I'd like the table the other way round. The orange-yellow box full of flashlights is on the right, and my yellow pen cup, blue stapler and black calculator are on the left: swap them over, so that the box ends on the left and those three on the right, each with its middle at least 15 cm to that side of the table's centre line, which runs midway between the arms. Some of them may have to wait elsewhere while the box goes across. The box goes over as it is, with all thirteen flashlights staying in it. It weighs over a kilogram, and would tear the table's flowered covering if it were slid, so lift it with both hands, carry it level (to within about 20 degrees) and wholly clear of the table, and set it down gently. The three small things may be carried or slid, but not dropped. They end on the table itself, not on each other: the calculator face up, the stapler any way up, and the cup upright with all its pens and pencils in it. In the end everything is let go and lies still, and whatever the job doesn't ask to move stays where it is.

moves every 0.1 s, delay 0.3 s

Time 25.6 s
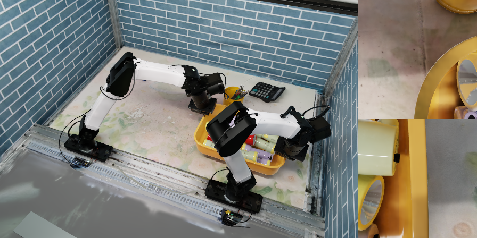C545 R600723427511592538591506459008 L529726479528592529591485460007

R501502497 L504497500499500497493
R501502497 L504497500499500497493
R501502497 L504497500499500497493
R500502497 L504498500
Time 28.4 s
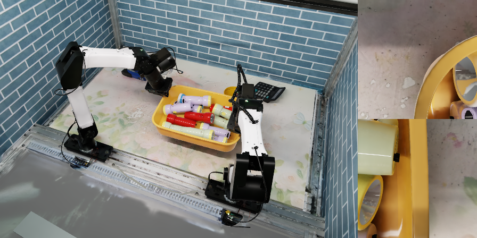C545 R555712448512589544594504466008 L482714495530591528592480466008

R436506512493506501493 L445507529502504501493
R436507511492507501493 L444508529501504501493
R436508509492507501493 L445509529500505502493
R435509509491507501493 L445510529500506501493
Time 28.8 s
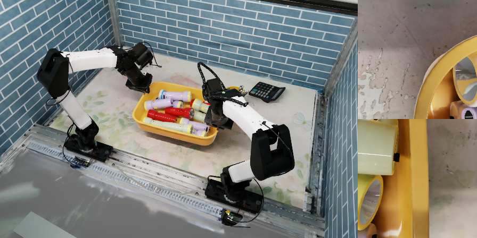C545 R535712458512589544595503468008 L460714503530591529593480468008

R435509508492507501493 L445510529499506501493
R435509507491507501493 L446510528499507500493
R435508505491507501494 L447510527498508500493
R444516501491507501494 L456518525497508499493
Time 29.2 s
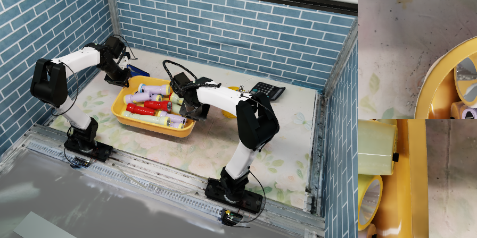C545 R512712468512589545595503468008 L437714512528590532594481470008

R452524498491508501494 L467525524496509497493
R471535491492508500494 L487535518496510495493
R485542487493508499494 L501543514496510494493
R497542483493507499494 L512544509496509494493
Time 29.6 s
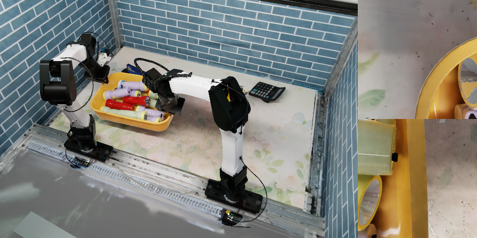C545 R491715475510589543595504469008 L415716518523591534595486473008

R503541481493507498494 L517544505496508493493
R504533481493506498494 L517536504496508493493
R504527481493506498494 L517530504496508493493
R504523481493506498494 L517525504496507493493
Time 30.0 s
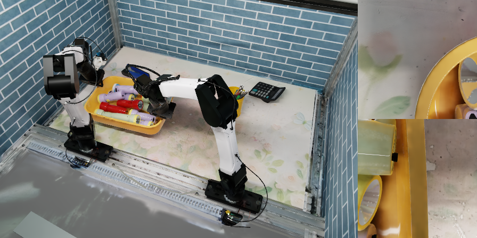C545 R486724477510590543595505468008 L410725521523591534595487471008

R504522481493506498494 L517524503496507493493
R505522480493506498494 L517524502496507493493
R505522480493506498494 L517524502495507493493
R505522480493506498494 L516524501495507493493
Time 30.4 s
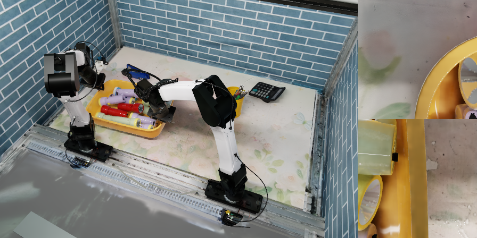C545 R486727477510590543594505468008 L411728521523591534595487470008

R505522480492506498494 L516523501495507493493
R506520479492506498494 L516522499495507493493
R506518479492505498494 L516521499495506493493
R506517479492505498494 L517519499495506493493
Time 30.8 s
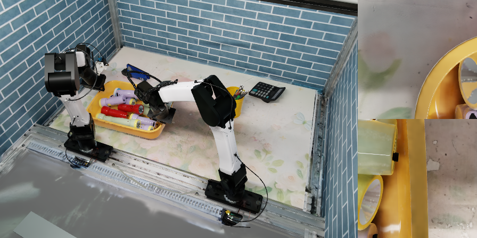C545 R486729477510589544594506467008 L411730522523591534594487470007

R506516479492506497494 L516518499494506493493
R506515479492506497494 L516518499494506493493
R506515479492506497494 L516518499494506493493
R506514480492505497494 L516516498495506493493
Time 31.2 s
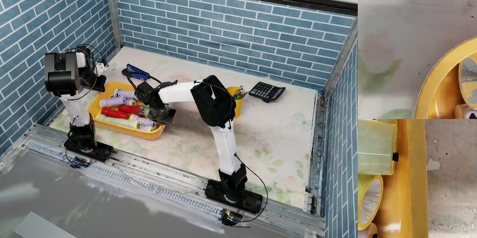C545 R486730477510589544594506468008 L411731522523591535594487469007

R507512483493504497494 L513514498495504494493
R507510487495502496494 L510511497495502494493
R507508491497500495494 L507509496495500496493
R508506494498499494494 L504506495495499497493
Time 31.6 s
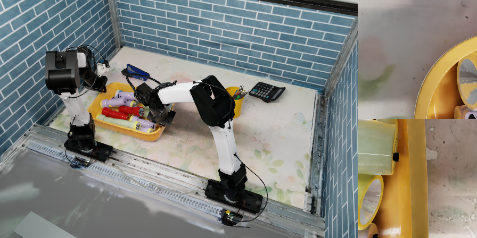C545 R486732474510591540593507463008 L413733523527591533592485464008

R508505496498498494494 L503506494495499498493
R508504497498497494494 L503506494495499498493
R508504497498497494494 L502506494495499498493
R508504497499497495494 L502506494495498498493
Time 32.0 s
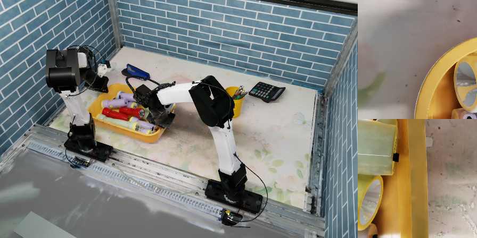C545 R486733473510592538592507460008 L414734523529590532591483463008

R508503497499497495494 L502506494495498498493
R508503497499497495494 L502506494495498498493
R507502497498498495494 L502506494495498499493
R507502497498498495494 L502506493495498499493
R507502497499498495494 L502506494495498499493
R507502497499498496493 L501506494495498499493
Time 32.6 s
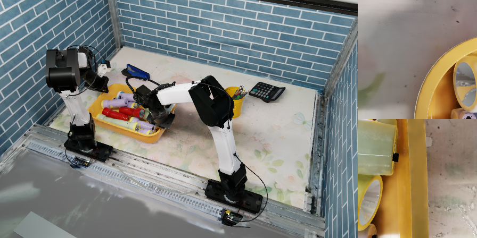C545 R486733473510592538592506460008 L414734523530590532591483463008

R506502497498498496493 L501507494495498499493
R506502496498499496493 L501506494495498499493
R506502496498499497493 L501506494495498499493
R506501496498499497493 L501506494495498499493
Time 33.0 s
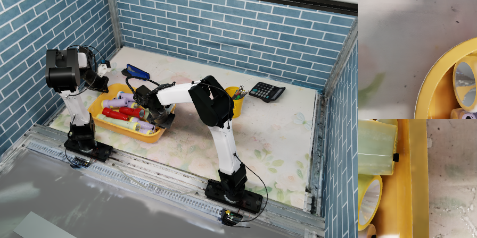C545 R486733473511592538592506461008 L414734523530590532591483463008

R505501496498499497493 L501506494495498499493
R505501496498500497493 L501506494495499499493
R505502496498500497493 L501506494495499499493
R505501496498500498493 L501506494495499499493
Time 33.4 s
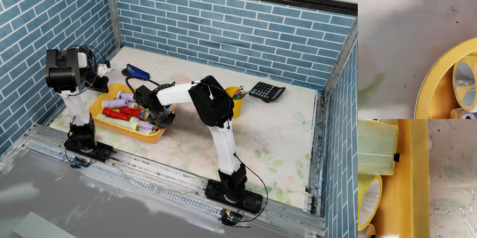C545 R486733473511592539592505462008 L414734523530590532591483463008

R505502496498500498533 L501506494495499499533
R505501496498500498533 L501506494495499499533
R502501498499505502524 L499507491495500501524
R493498508502511511500 L497511480491501503500
R491498510503513513500 L497513476490502504500
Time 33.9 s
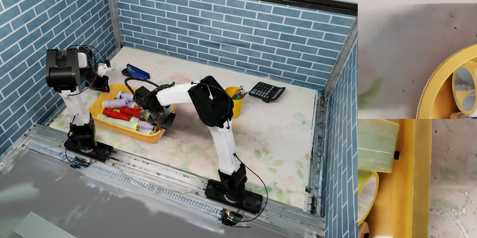C545 R489734470518591537596492472040 L415732527533587537592480465037

R490498509504512513500 L497513476490502504500
R488484504504510512500 L493498473490500504500
R486470499504508511500 L489482471491498503500
R485456494504504510500 L486466472494496502500
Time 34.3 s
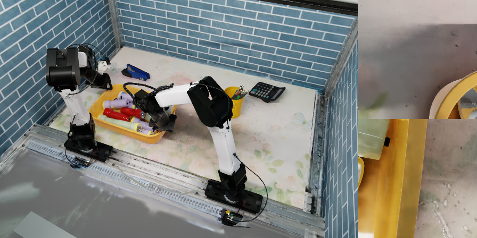C545 R489735469518592535596491473040 L415732527533587537592480465038

R484443490505502509500 L484454478497494502500
R495439491506504510500 L495459489495495502500
R505440493506506512500 L507469497491496502500
R530447501507514515500 L525477516484489505500
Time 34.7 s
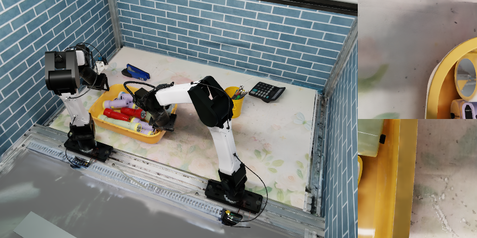C545 R489731468518593533595491471040 L412725522529589535593481470038

R546453507508520519500 L539481531480482507500
R564460511509527522500 L547487545481466512500
R569464513511531524500 L545492550484452516500
R567467514514533526500 L538505548492440518500
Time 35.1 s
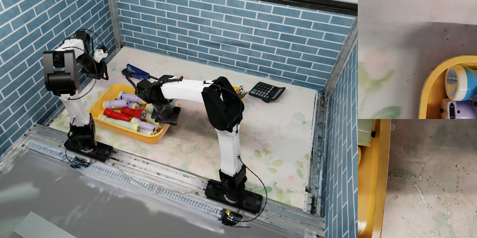C545 R499717465516593533594496466040 L419714529525592530595482474038

R566469516517534527500 L531516547499433519500
R564470519521535527500 L522533541508432518513
R564469523525536526500 L519542542515433517513
R564467527528536522500 L511542535517445514540
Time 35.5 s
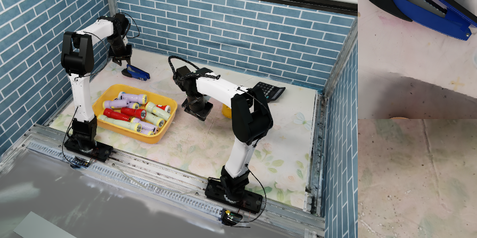C545 R530711464513594530577510436040 L440713549503596527599493515038

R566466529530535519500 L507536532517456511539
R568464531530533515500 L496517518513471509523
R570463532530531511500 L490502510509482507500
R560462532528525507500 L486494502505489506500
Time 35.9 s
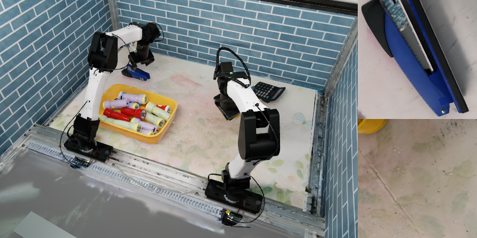C545 R557707464512592537542529414040 L452729561476592531579500562084

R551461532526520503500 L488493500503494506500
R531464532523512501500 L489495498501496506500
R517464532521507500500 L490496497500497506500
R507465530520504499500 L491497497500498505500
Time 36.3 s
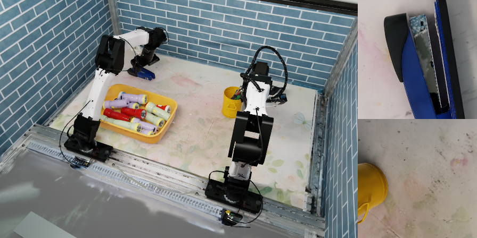C545 R580705463518589542511541409040 L452731564471589534570495571087

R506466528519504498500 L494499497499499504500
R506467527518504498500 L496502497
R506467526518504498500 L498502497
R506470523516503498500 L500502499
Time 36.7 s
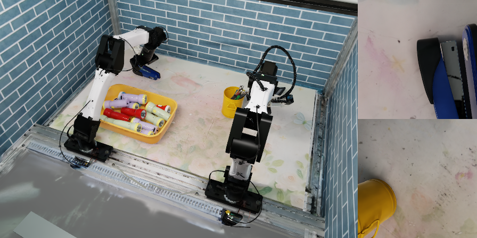C545 R582704465518588544509544410040 L450729564466587535568497573087

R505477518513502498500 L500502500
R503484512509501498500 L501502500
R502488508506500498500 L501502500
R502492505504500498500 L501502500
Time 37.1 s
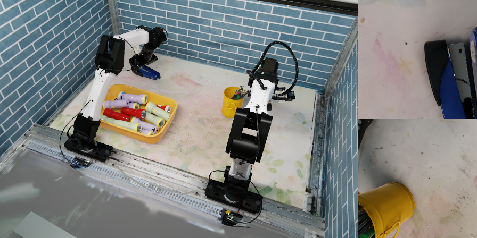C545 R583699469520583552505552415040 L449729563465587534568499573087

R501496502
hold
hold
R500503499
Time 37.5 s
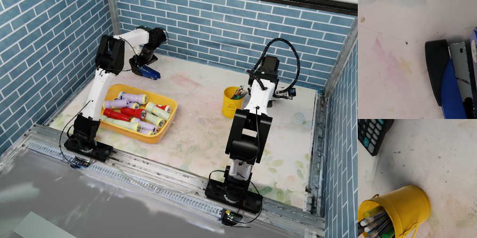C545 R584696471521579557505557418040 L449729563465587534568499573087

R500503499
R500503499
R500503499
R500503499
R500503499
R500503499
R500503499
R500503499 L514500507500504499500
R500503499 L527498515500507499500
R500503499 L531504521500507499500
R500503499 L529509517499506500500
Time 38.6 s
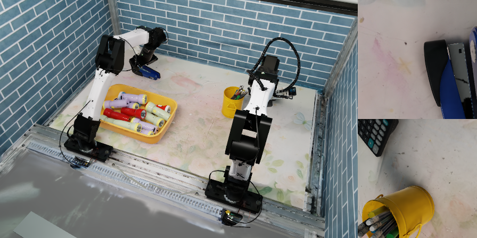C545 R584695471522579557506558419040 L449729564465587534568499573087

R500503499 L514522506496504501500
R500503499 L502531501496503502500
R500503499 L495533498496501502500
R500503499 L496531501
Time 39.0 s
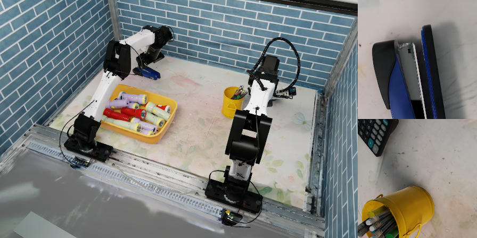C545 R584695471522579557506558419040 L458732572468587539571495570087

R500503499 L499518506
R500503499 L500511506
R500502499 L500506506
L500505504
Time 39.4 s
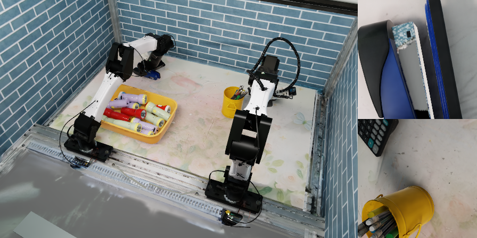C545 R584695471522579557506558418040 L457744570466588534572501569087

L499505502
L498505500
L498504500
L498503499
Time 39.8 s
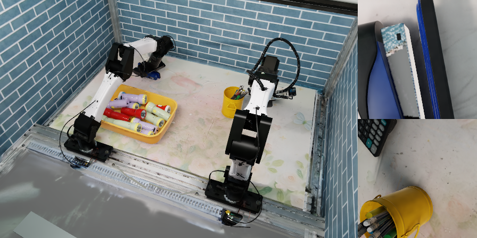C545 R584696471522579557506557418040 L458744572467587536572499569087

L498503499499500500460
L499504499499500500460
L500501500500500499460
L500500500500500500460
